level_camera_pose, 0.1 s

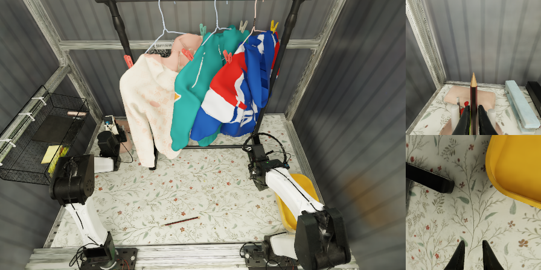R 238 791 407, 22 91 36, 35 27 -90, 21. L -442 731 665, -22 11 97, 97 7 21, 8. Camera 889, -1 77 64, 100 1 0
R559698352522591536535527410021 L389683416478511597597507521008

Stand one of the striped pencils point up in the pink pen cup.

R559698352522591536535527410022 L389683416478511597597507521022
